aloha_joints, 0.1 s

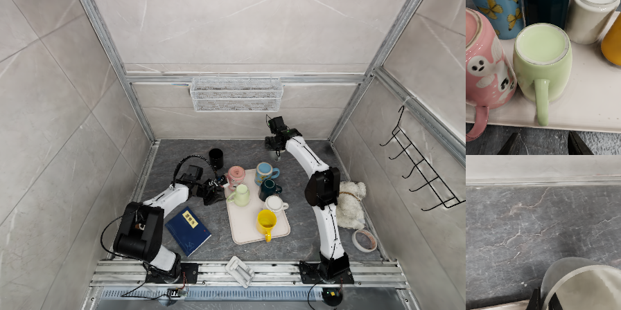R joints 19 135 131 -52 10 16, 566 -140 149, 57 3 -82, 0 -100 -4, 8. L joints -14 89 49 -23 42 52, 300 115 99, 18 -74 -65, -97 -24 1, 42. Camera -116 68 891, 64 0 -77, 0 -100 0
[-0.236, 1.552, 0.853, -0.395, 0.732, 0.907, 0.45, 0.332, 2.361, 2.280, -0.903, 0.170, 0.280, 0.09]

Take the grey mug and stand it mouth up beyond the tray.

[-0.225, 1.576, 0.866, -0.441, 0.701, 0.955, 0.45, 0.349, 2.420, 2.336, -0.982, 0.208, 0.288, 0.00]
